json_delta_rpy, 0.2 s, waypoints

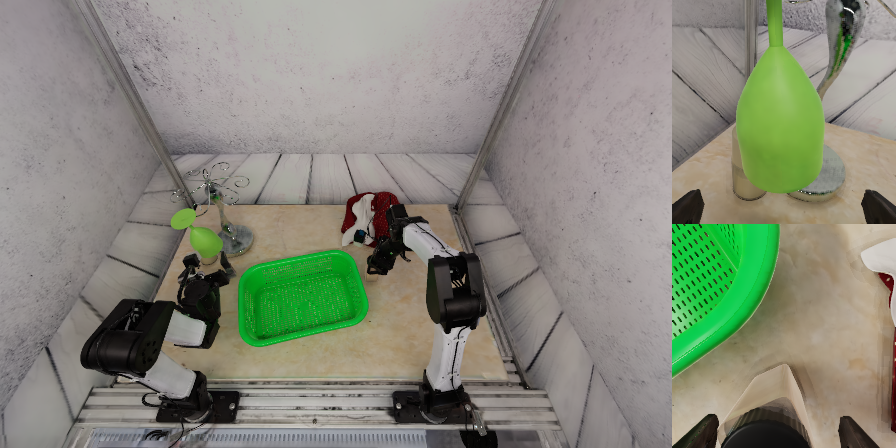R 403 -179 90, 16 39 -90, 93 -38 0, 76. L 365 346 151, 95 32 -3, 33 -94 12, 95. Camera -139 -59 888, 67 1 -75, 0 -100 -1

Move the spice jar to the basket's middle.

{"right": {"position": {"x": -2.7, "y": 0.3, "z": -16.2}, "rotation": {"roll": -0.7, "pitch": 1.5, "yaw": -0.3}, "grip": 0.79}, "left": {"position": {"x": 0.0, "y": 0.0, "z": 0.9}, "rotation": {"roll": -0.1, "pitch": 0.2, "yaw": 0.3}, "grip": 1.00}}
